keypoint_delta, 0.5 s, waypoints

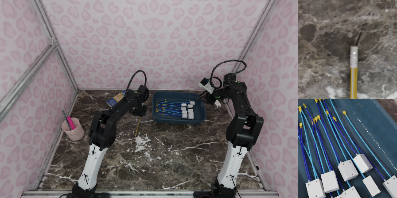R 335 704 647, -61 68 40, 56 2 83, 33. L -42 825 597, 5 97 25, 98 0 -18, 26. Camera 890, 2 75 66, 100 -3 0

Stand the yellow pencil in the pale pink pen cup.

R500500500502500503497500496 L507556517499507466490507470
